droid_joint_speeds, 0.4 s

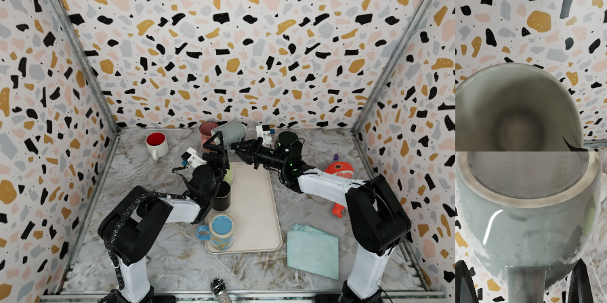R joints 27 108 67 33 -36 77, 431 27 245, 45 89 -10, 9 -16 -98, 13. L joints -34 105 47 67 -21 -94, 445 73 247, 96 -23 14, -11 15 98, 94. Camera -120 64 882, 64 -2 -77, -1 -100 1

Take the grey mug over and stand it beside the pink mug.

[0.00, 0.00, 0.00, 0.01, -0.01, 0.00, 1.00, 0.03, 0.08, 0.13, -0.06, 0.03, 0.00, 0.00]
